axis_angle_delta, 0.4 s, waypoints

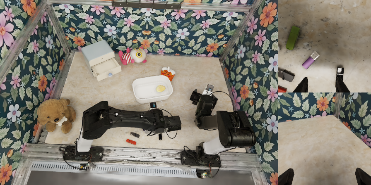R 354 -353 98, 90 -32 -31, -34 -94 1, 92. L 145 -52 84, 40 1 -92, 9 -100 3, 43. Camera -197 30 944, 54 0 -84, 4 -100 2

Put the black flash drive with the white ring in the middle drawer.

right position: 0.0 0.0 0.0
left position: -3.5 -3.3 -1.9; rotation: 0.22 0.94 -0.25 7.4; gripper: 4.2
